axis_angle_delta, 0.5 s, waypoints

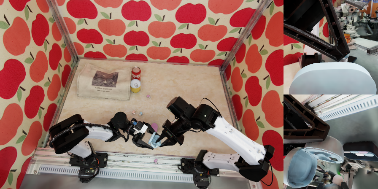R 33 -58 266, -36 60 -71, -59 -74 -32, 20. L 52 -36 214, -47 -88 7, -88 47 -2, 58. Camera -182 24 974, 54 1 -84, 6 -100 2

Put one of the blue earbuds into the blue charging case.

right position: 0.3 1.2 -1.8; rotation: 0.66 -0.27 -0.70 0.7; gripper: 1.6
left position: 0.1 0.0 0.0; rotation: 0.54 0.39 0.75 0.5; gripper: 4.5
